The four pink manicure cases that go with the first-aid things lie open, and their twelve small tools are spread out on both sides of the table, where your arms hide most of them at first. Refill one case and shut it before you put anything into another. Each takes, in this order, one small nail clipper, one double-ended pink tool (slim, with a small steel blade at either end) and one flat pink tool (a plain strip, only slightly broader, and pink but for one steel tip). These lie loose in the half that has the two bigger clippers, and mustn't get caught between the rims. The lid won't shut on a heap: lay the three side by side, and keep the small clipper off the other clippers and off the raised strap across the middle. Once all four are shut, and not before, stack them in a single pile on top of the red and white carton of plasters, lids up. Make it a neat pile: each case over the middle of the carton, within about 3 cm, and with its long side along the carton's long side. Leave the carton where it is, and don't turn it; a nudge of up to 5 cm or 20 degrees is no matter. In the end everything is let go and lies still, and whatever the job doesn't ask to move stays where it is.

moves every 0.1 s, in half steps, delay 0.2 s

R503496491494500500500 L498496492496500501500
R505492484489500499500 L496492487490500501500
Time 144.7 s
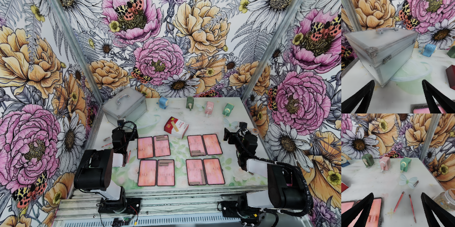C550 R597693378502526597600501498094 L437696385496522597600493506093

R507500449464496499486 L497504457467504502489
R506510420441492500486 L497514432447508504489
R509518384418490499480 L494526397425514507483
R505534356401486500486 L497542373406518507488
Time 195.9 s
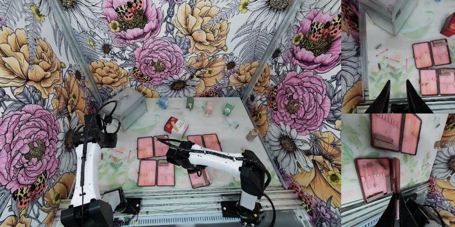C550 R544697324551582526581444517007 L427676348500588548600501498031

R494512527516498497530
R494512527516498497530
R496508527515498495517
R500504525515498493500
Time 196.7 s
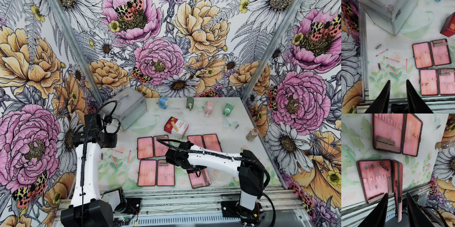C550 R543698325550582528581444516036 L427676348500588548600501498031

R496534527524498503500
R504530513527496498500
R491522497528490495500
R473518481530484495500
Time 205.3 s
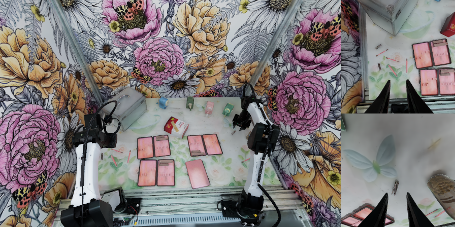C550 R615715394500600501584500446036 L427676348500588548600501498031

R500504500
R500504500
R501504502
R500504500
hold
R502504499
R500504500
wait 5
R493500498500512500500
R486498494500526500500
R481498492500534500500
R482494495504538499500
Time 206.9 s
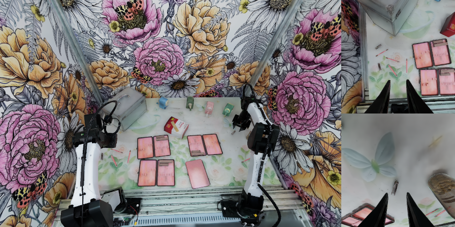C550 R614716393500600499583500444036 L427676348500588548600501498031

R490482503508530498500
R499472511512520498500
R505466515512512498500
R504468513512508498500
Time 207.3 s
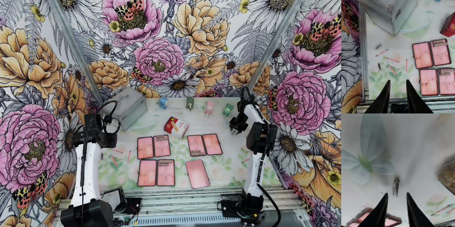C550 R611720390499600495575497434036 L427676348500588548600501498031

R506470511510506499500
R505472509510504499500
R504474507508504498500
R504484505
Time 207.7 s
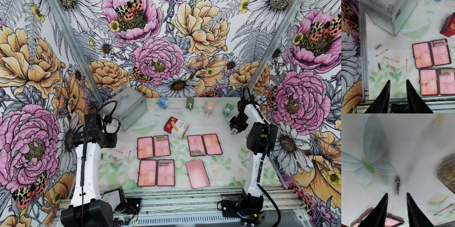C550 R611718391500600497573499431036 L427676348500588548600501498031

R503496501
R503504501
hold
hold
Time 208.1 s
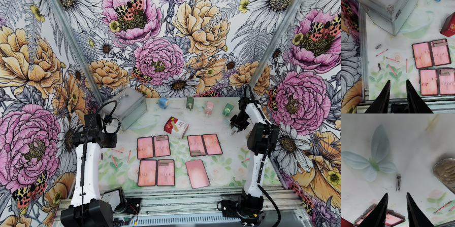C550 R611715392500600501572500430036 L427676348500588548600501498031

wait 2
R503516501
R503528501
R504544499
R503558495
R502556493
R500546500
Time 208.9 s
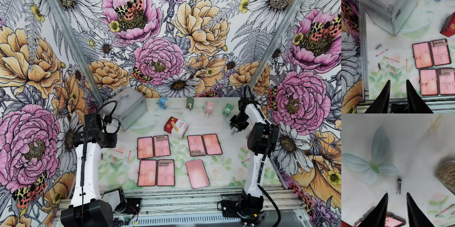C550 R611718392500600501572501430036 L427676348500588548600501498031

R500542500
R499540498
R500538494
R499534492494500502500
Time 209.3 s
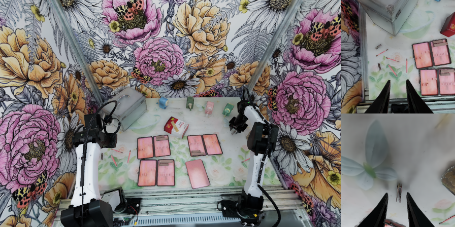C550 R611722393501600503572501430036 L427676348500588548600501498031

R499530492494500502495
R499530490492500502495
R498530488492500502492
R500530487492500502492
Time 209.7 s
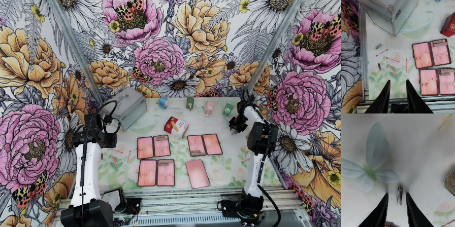C550 R611722394501600504572502430033 L427676348500588548600501498031

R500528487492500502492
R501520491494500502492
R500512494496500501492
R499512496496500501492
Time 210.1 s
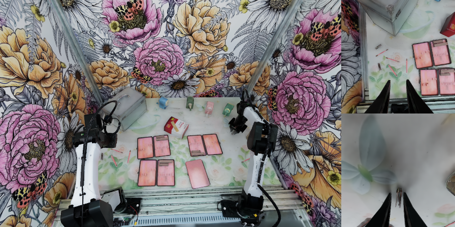C550 R611724393501600502572501430023 L427676348500588548600501498031

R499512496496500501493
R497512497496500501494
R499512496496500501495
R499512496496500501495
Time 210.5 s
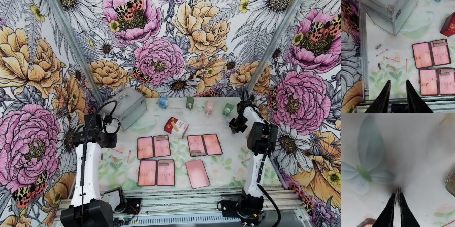C550 R612724392501600502572501430010 L427676348500588548600501498031

R499512496496500501495
R497512497496500501495
R499510496496500501506
R497506499
R497508499
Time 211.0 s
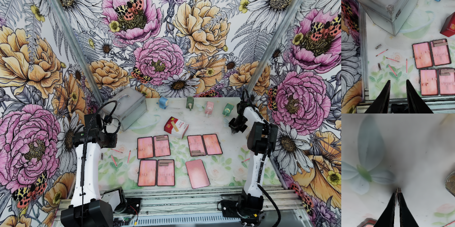C550 R612724392501600502572501430008 L427676348500588548600501498031

R497508499
R497508499
R499508498
R499508498
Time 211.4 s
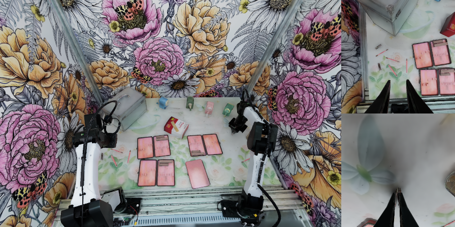C550 R612724392501600502572500430009 L427676348500588548600501498031

R499506498
R497506499
R499506498
R499506498
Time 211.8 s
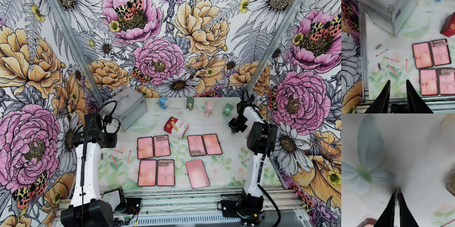C550 R612724392501600501572500430009 L427676348500588548600501498031

R499492498
R497478499
R497446497501504502500
R497414497501508502500
R454402494504512501500
R412408488508514499500
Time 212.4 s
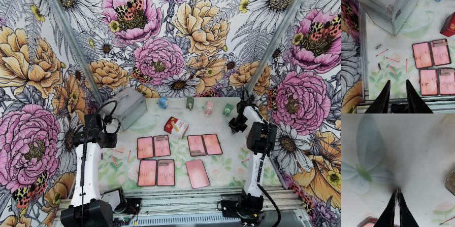C550 R611722392500600499571499430009 L427676348500588548600501498031

R368428468504510501500
R340428465506504500500
R337430470511502501500
R344440472513504502500
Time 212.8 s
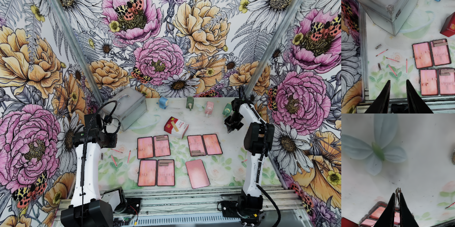C550 R598717390500600497568498427009 L427676348500588548600501498030

R350456472513502502500
R351466474515500501500
R353476488520494504500
R358480501525490507500
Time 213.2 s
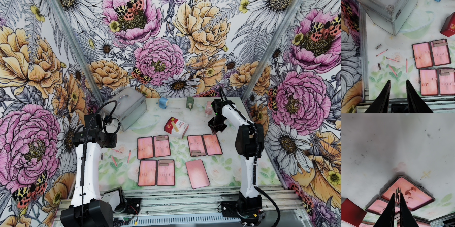C550 R574714385499600496571498430009 L427676348500588548600501498030

R400496502521490506500
R440516496511494503500
R481524485502498499500
R503522484497502497500
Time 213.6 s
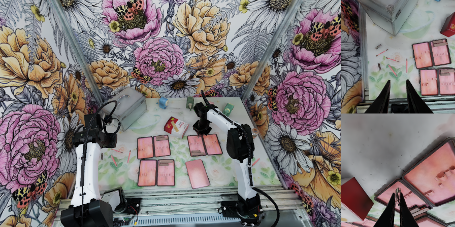C550 R549717381498600501577502436009 L427676348500588548600501498030

R507510489
R503496497
R501488502
R501484504
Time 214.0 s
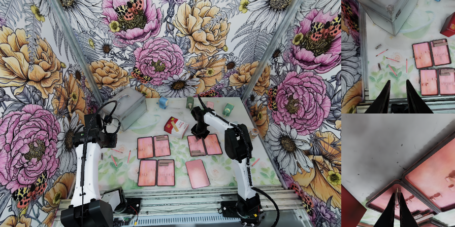C550 R548723378499600498577499437009 L427676348500588548600501498030

R501484504
R501484502
R501486502
R501486502
R501484502
R501486504
R503486503
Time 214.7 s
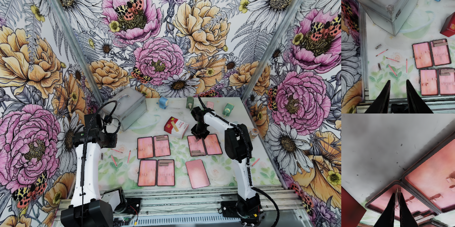C550 R548723378499600498577499436009 L427676348500588548600501498030

R501486504
R501488504
R501490502
R501496502
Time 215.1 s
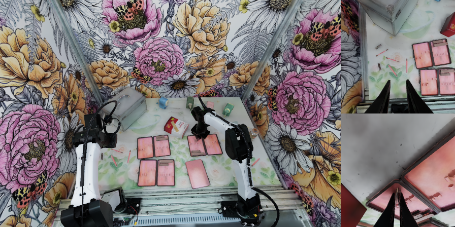C550 R548722378499600499577500436009 L427676348500588548600501498030

hold
hold
hold
R500500500500500500514
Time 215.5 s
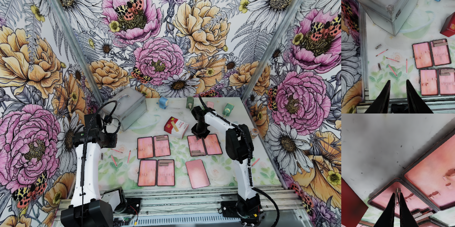C550 R548721378499600500577501436009 L427676348500588548600501498030

R500502500500500500509
R500484500500500500505
R500466500
R532444488503504501500
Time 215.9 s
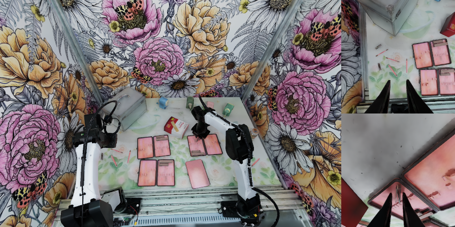C550 R548721378499600500577501436019 L427676348500588548600501498030

R565426479505508503500
R611430459507512502500
R642450446504514501500
R656480438502514499506
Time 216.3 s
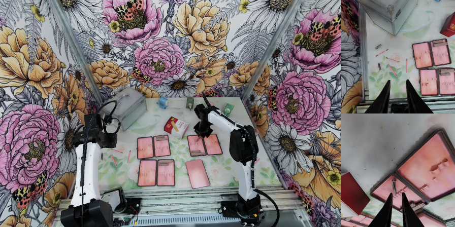C550 R551715377499600502576502435018 L427676348500588548600501498030

R655498440504514499506
R653514441504512499506
R654520443506512498500
R651526441503516497505
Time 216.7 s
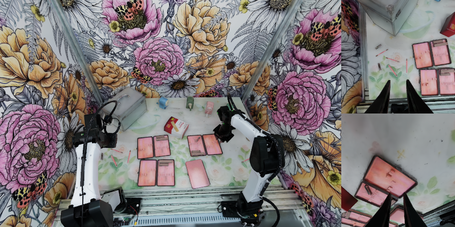C550 R580708365499600503565503424024 L427676348500588548600501498030

R651532435501518497500
R631534437497520499500
R612534441496520501500
R575526457496514501500
